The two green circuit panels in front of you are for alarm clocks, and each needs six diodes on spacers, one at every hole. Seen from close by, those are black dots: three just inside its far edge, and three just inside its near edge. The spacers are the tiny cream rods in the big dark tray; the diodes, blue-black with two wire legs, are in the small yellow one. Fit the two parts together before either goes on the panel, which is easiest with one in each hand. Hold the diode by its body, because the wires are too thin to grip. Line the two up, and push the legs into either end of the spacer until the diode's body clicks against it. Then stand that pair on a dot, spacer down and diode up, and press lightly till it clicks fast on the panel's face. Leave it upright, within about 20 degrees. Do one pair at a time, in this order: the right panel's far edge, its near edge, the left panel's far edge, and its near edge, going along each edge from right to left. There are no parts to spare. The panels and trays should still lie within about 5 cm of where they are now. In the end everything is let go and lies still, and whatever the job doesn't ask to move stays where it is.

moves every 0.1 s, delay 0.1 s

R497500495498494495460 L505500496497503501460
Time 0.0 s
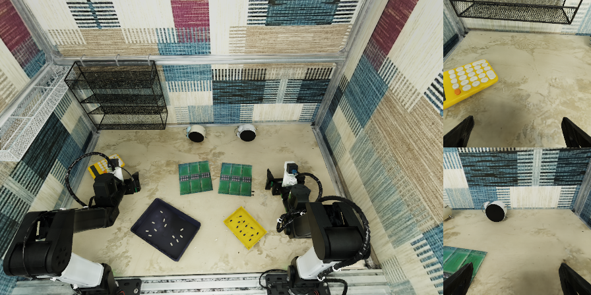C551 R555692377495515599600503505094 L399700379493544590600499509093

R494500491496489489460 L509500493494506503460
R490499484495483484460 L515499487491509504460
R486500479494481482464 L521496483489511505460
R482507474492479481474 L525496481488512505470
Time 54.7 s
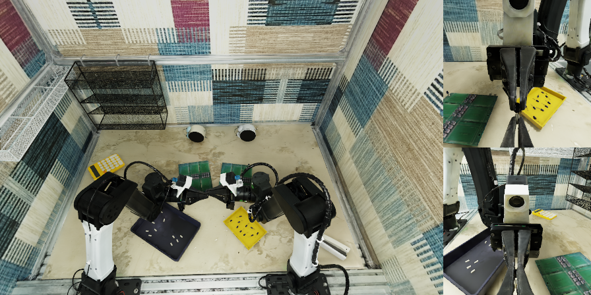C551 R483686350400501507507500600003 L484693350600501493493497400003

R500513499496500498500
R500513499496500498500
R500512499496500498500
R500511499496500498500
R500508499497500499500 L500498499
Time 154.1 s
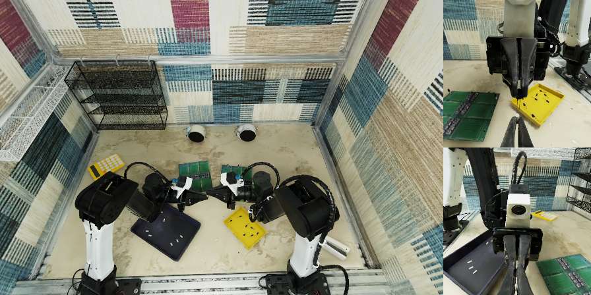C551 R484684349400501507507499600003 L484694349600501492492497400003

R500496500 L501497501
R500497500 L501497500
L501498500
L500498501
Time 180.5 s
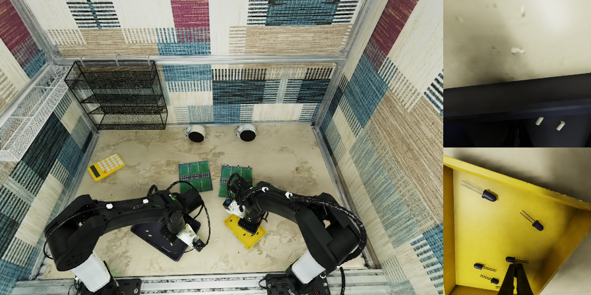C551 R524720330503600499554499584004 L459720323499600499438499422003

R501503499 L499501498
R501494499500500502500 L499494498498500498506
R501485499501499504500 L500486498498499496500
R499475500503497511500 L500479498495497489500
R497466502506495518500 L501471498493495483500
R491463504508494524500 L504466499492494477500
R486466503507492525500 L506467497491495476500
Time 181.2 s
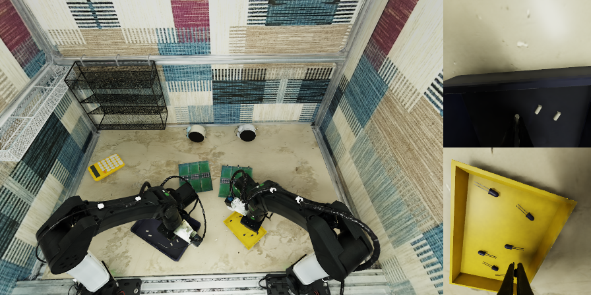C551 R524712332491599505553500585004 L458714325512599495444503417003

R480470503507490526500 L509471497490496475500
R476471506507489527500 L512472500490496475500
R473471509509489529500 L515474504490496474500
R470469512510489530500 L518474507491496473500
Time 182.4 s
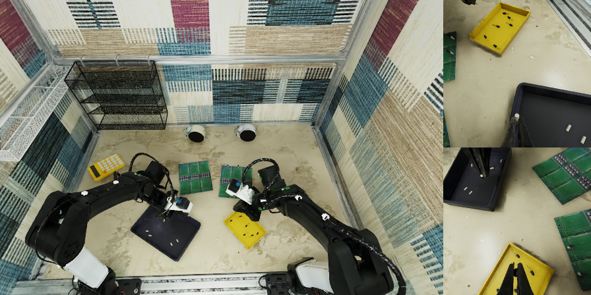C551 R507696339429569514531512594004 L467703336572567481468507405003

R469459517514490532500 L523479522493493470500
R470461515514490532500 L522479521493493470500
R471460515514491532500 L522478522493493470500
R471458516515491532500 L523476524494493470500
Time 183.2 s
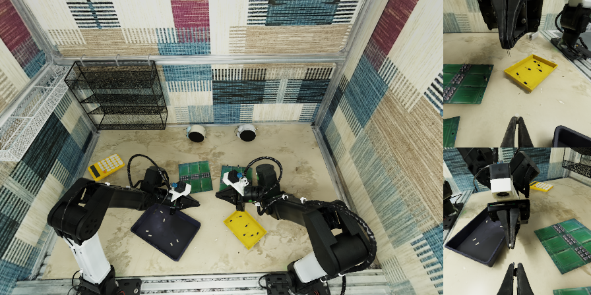C551 R491688348404525512515510598004 L477702347596524489489496401003

R485469502515494519500 L517468508504498482500
R489476499513495516500 L514470505505499484500
R491480498512495514500 L512472504505499486500
R493480498511496512500 L509476503505499489500
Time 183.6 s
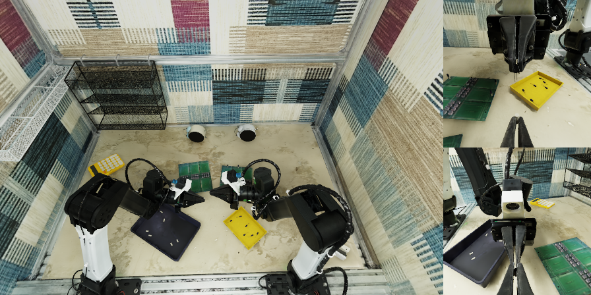C551 R486686350401509510511506599004 L481698349599508492492493401003

R494482498510496509500 L508479501505499492500
R494484497509497508500 L508482501505499493500
R494486497508497506500 L508485502505498495500
R496488497507498505500 L506489503504498496500
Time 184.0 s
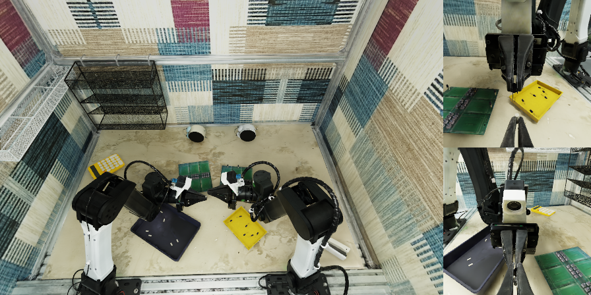C551 R484686350400504509509503600004 L483695349600503491491494401003

R498487499507499504500 L504489503504498497500
R499487500506499504500 L503490504505497497500
R500489500505499503500 L503491504505498497500
R500489500505499503500 L503492504505498497500
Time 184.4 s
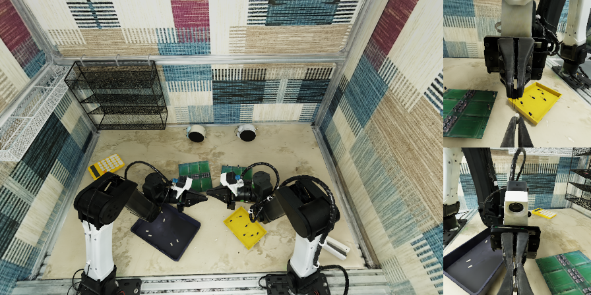C551 R484685349400502508508501600004 L484694348600502491491494401003

R500489499505499503500 L502493504504498498500
R500490499504499503500 L502493504503498498500
R500493499503499502500 L502494503503498499500
R500495500 L501495502
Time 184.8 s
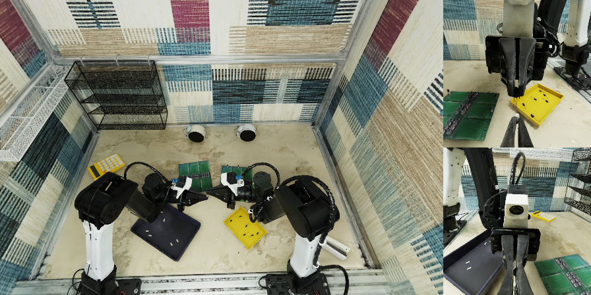C551 R484683349400500508508498600004 L484694349600501492492497400003

R500498500 L501496502
L500496501
L500497501
L500497501
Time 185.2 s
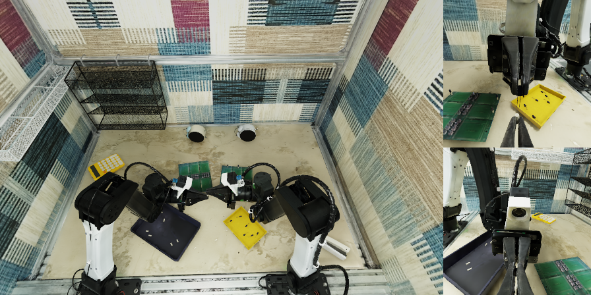C551 R484683349400499507507497600004 L484694349600501493493497400003

L500497500
L500497500
L500497500
L500497500
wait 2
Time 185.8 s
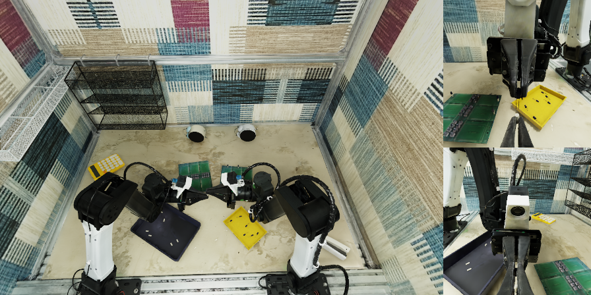C551 R484683349400499507507497600004 L484693349600501493493498400003

hold
hold
hold
hold
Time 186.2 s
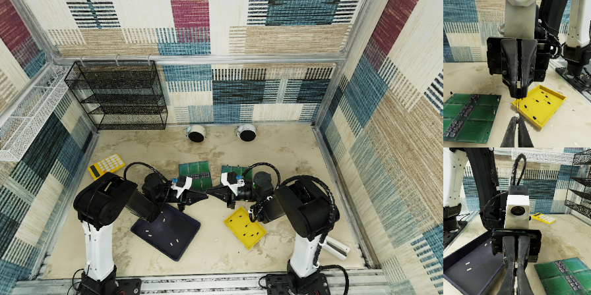C551 R484683349400499507507497600004 L484693349600501493493498400003

R500505501498500499500
R500509501497500499500
R500510501497500498500
R500512500496500498500
R500512500496500498500
R499514500496500498500
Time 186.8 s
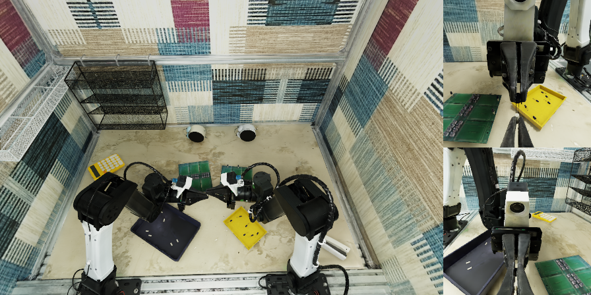C551 R484684349400500507507499600004 L484693349600501493493498400003

R500514500496500498500
R500513500496500498500
R500512501497500498500
R500510500497500499500
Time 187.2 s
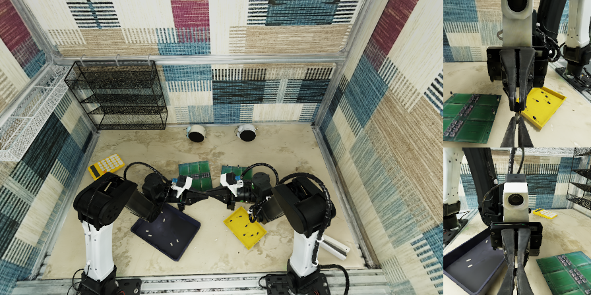C551 R484687349400502507507501600004 L484693349600501493493498400003

R500509500
R500507499
R500506499
R500506499
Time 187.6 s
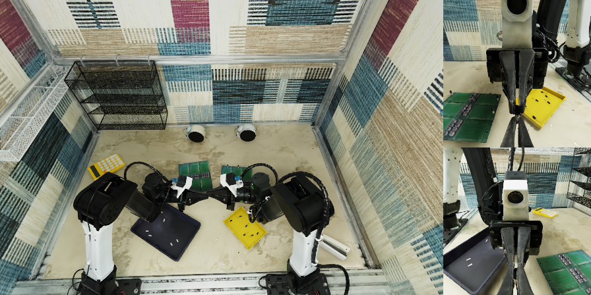C551 R483687349400502507507502600004 L484693349600501493493497400003

R501506500
R501506500
R501505499
R500503499
R500502499
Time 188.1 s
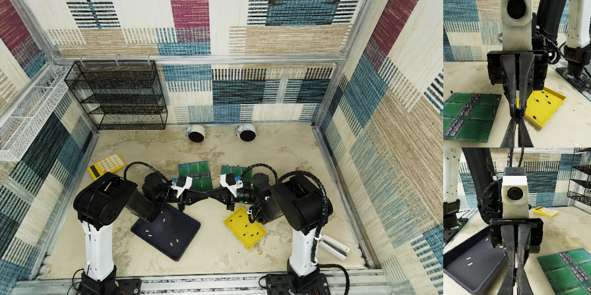C551 R483688349400502507507503600004 L484693349600501493493497400003

R500502499
R501502499
R501502499
R501502499
R500502499
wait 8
R500499500500500500540
R500497500501500500540
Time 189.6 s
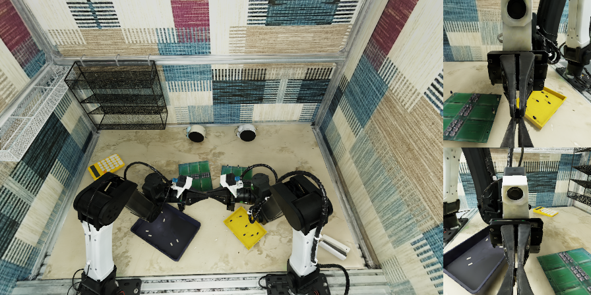C551 R484689349400502507507503600012 L484693349600501493493498400003

R502492500503500501535
R503485501506500502513 L500503500
R503482501505502495506 L500504500
R501478501505505488500 L500504500
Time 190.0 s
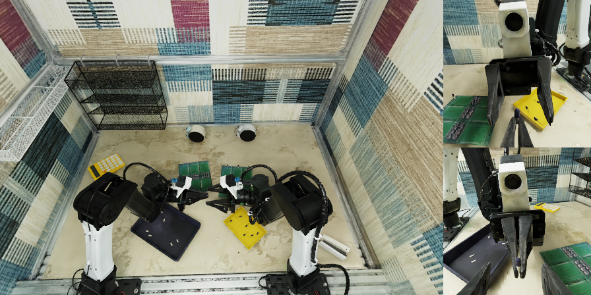C551 R484691348400505507507507599055 L484692349600500493493500400003

R501475502505507482500 L500504500
R499481504504509478500 L500503500
R498492505500510474500 L500503501
R500499503497511472500 L500502501
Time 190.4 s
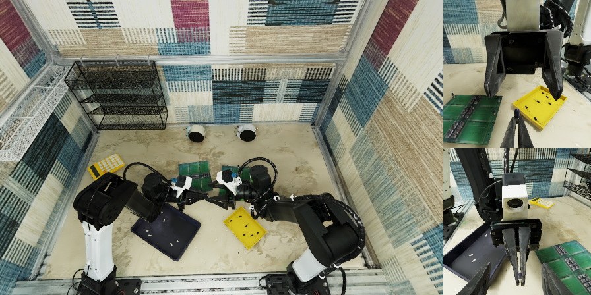C551 R484683348404522514515503599055 L484692349600501493493499400003

R500500502497511471500
R500498502498511472500
R499498502500510472500
R499498503501511473500
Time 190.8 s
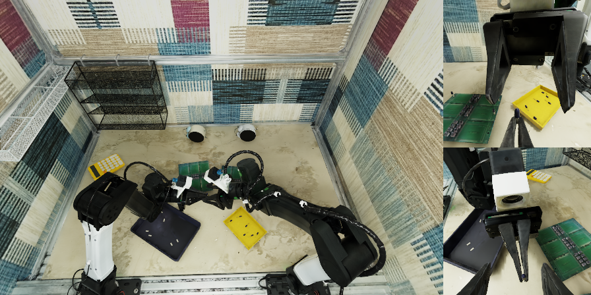C551 R482685348413547518523505597055 L484693350600501493493498400003

R503498505502508480495
R505499508502506488495
R506501510502504493492
R503499512503503497492
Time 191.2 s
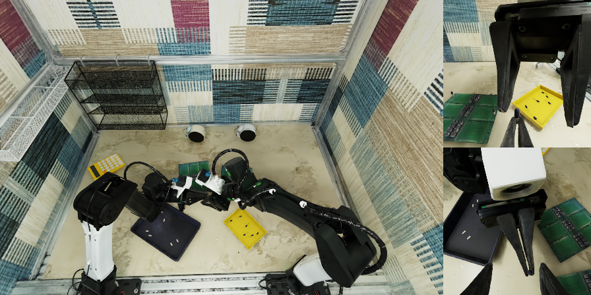C551 R482688346427565521530503595049 L484693350600501493493498400003

R500493513504502500492
R498488514505501502492
R498487514506501502494
R496485513506500503500
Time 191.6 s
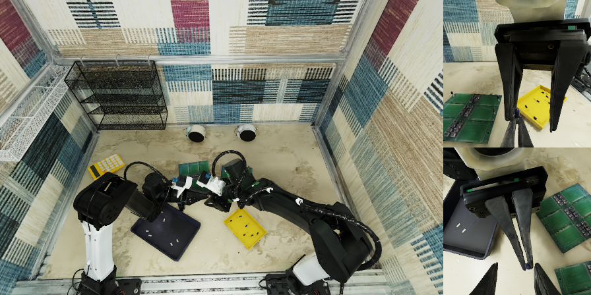C551 R484693347431570520532505594037 L484693350600501493493498400003

R495482512507500503500
R495481512507500504500
R495480511507500504500
R495479511507499504500
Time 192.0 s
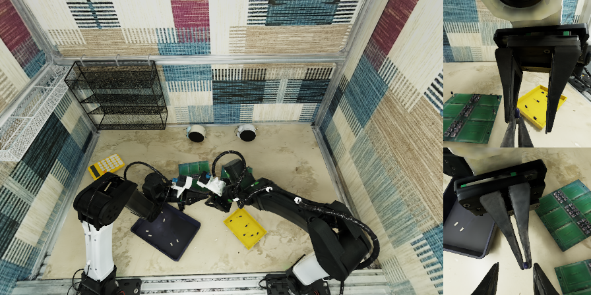C551 R484694347431570520533506594037 L484693350600501493493498400003

R495479511507499504500
R495481510507499504500
R496486507505499503500
R497490503504500502500
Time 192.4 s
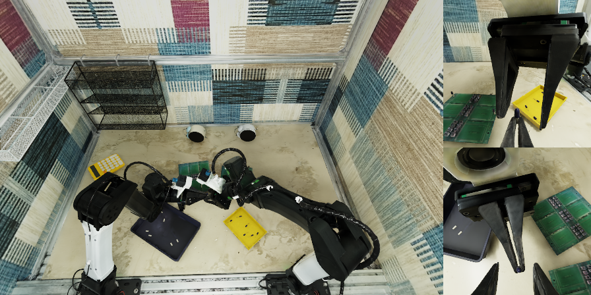C551 R484691349430568522532503595037 L484693350600501493493498400003

R498492503503500502500
R498493502503500502500
R498493502
R499494501
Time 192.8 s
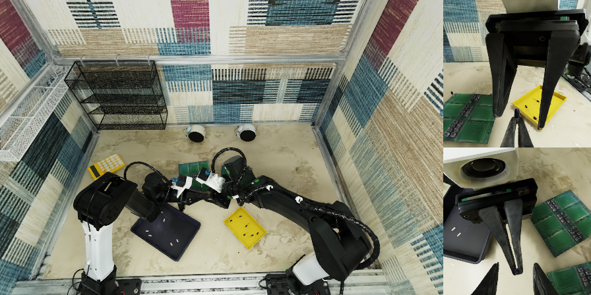C551 R483690350429567523532501595037 L484693350600501493493498400003

R499497500
hold
hold
hold
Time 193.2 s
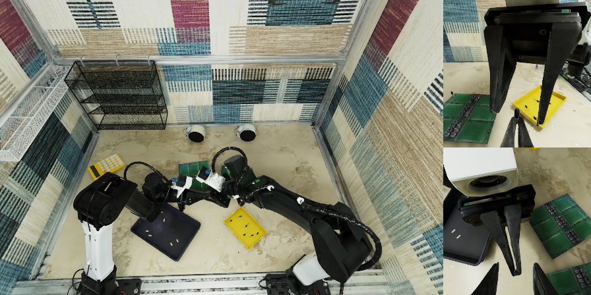C551 R483689350429566524532500595037 L484693350600501493493498400003

hold
R500501499499500500495
R500501500499500500495
R500501500499500500492
R500501499499500500492
R500501499499500500492
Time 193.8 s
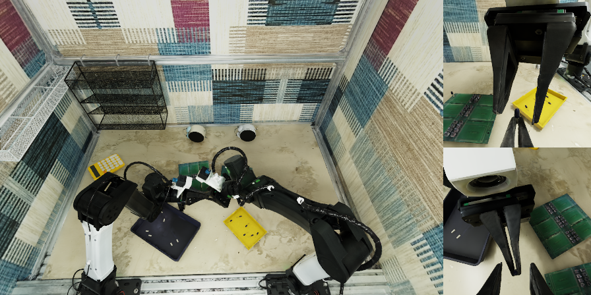C551 R483689350429566524532500595026 L484693350600501493493498400003

R500501499499500500492
R500501499499500500492
R500501499499500500492
R500501499499500500492
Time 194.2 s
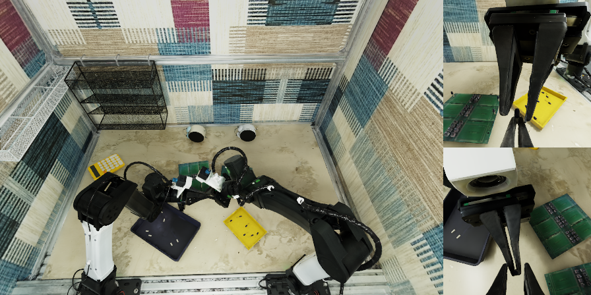C551 R483689350429566524532500595015 L484693350600501493493498400003

R500501499499500500494
R500501499499500500495
R500501499499500500495
R500501499499500500495
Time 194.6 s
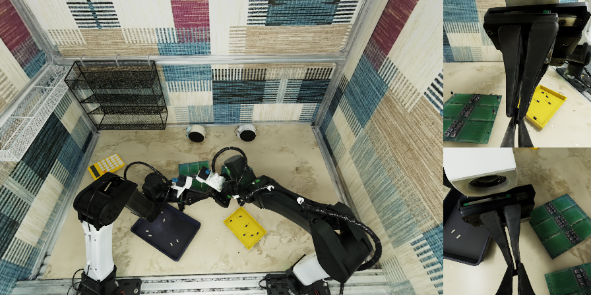C551 R483689350429566524532500595004 L484693350600501493493498400003

hold
hold
hold
R500501500500500500506 L500501500500500500528
L500502499500500500528
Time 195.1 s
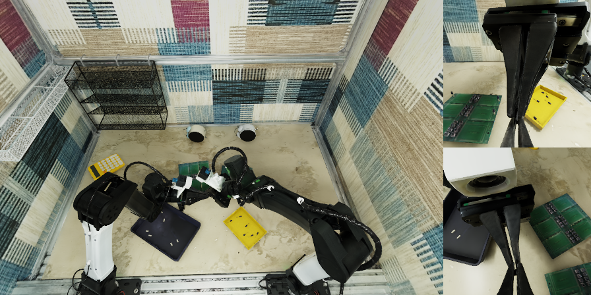C551 R483689350429566524532500595003 L484693350600501493493498400013

R502499500500502500500 L498503500500500500517
R504498500500504500500 L496504500
R512504508501510501500 L488503500
R522510516502516501500 L481502499
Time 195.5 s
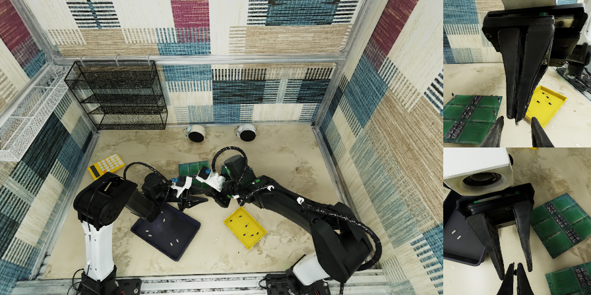C551 R483688350429566525534502594004 L484692350600500493493500400030

R525523524503520501500 L478504498501502507500
R525530531503523501500 L479504495503504514500
R516523526504518501500 L487502492503505514500
R514524527505518501500 L485505490503506516500
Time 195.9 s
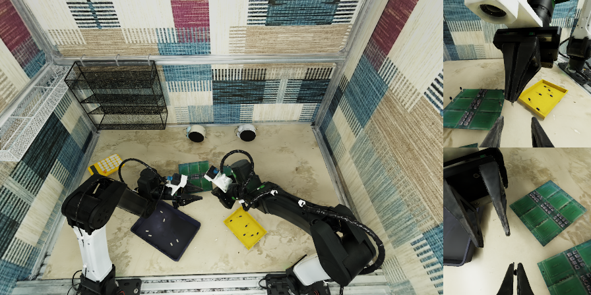C551 R490696355434566537550502586004 L479689352600508494493506400030

R514524527505517501500 L482516490500506519500
R516526525504517501500 L479519488498506519500
R517524523504516501500 L477516486499506520500
R515519519504514501500 L477513484500505519500
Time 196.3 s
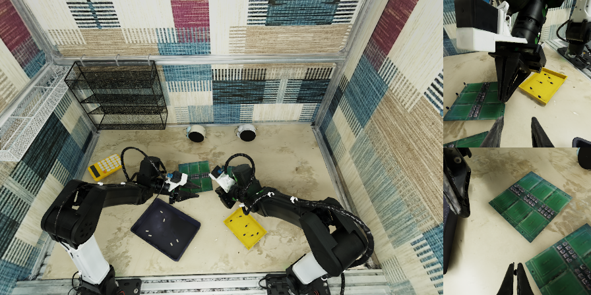C551 R493703360439565546561501579004 L475691353597523491488510401030

R514515516504512501500 L477511482500505518500
R512512513504510500500 L481510481499504514500
R510512509502508499500 L483507483499504513495
R508512506501506498500 L484504486500503511495
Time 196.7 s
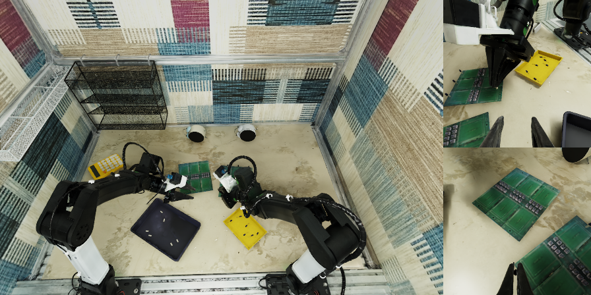C551 R495705363442563552567501574004 L471693352593536489484511402029

R507514504500504498500 L485500489501503511492
R507516502499503497500 L485499491501503510493
R507517501499503497500 L485498491501503510495
R508515501499503497500 L487498491500502508500
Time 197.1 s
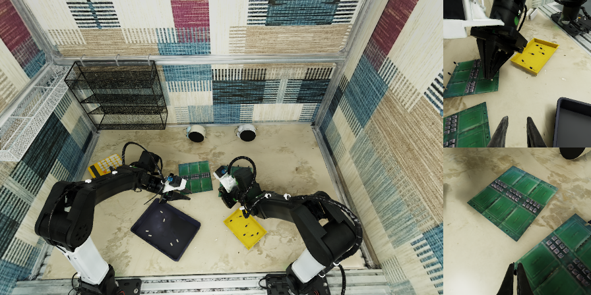C551 R495708364443564552568501573004 L468694351588547488480514403019

R507512501500503498500 L490498490498501506500
R507510501500503498500 L493497490497501503500
R507510501500503498500 L495496492497501502500
R507510501500503498500 L496495493
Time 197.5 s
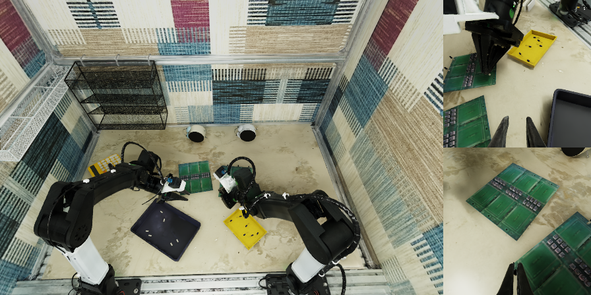C551 R495708364443564552568501573004 L466695350585551488478513403019

R507510501500503498500 L496494494
R507508501500502498500 L497495494
R505504501 L498496496
R502501502 L500498498
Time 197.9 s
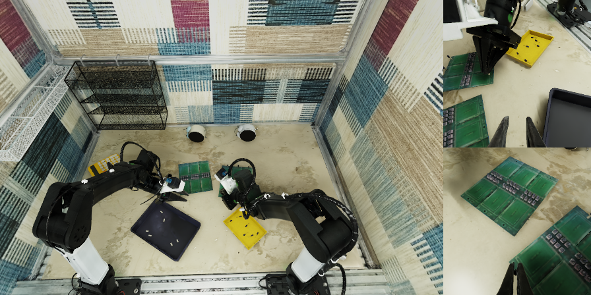C551 R497711364446565553570500571004 L465694349585552486478511403019

L500499499
hold
hold
hold
